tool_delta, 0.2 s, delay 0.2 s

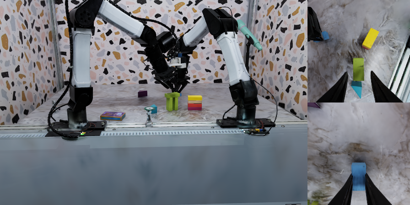R 112 316 1255, -15 98 15, 74 1 68, 27. L 73 242 1063, 43 87 22, 47 -1 -88, 50. Camera 347, 0 28 96, 100 0 0

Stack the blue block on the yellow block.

R467478426505503473473 L476505438514499473501
